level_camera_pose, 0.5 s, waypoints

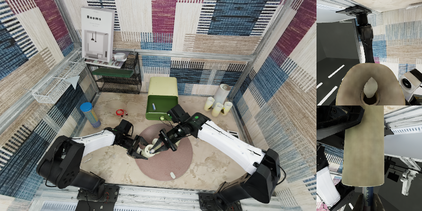R -9 565 241, -79 49 -38, 58 37 -73, 13. L -42 653 265, 92 7 -39, 39 -13 91, 52. Camera 817, 1 75 66, 100 -1 0
R498641310421549462558537427013 L490663316592507461539487591052

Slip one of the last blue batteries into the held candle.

R497643311422549462558537427000 L490663316592508461539487591011
